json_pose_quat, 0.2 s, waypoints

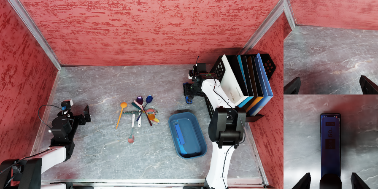R 514 -302 44, 25 0 -97, 4 -100 1, 59. L 389 313 107, 94 0 -34, 3 -100 8, 90. Camera 51 -7 871, 48 -1 -88, 0 -100 1
{"right": {"position": [0.514, -0.302, 0.044], "rotation": [0.001, 0.992, 0.022, 0.126], "gripper": 0.059}, "left": {"position": [0.389, 0.313, 0.107], "rotation": [0.025, 0.818, 0.038, 0.574], "gripper": 0.090}}

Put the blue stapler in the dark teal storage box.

{"right": {"position": [0.521, -0.301, 0.031], "rotation": [0.000, 0.991, 0.022, 0.134], "gripper": 0.060}}
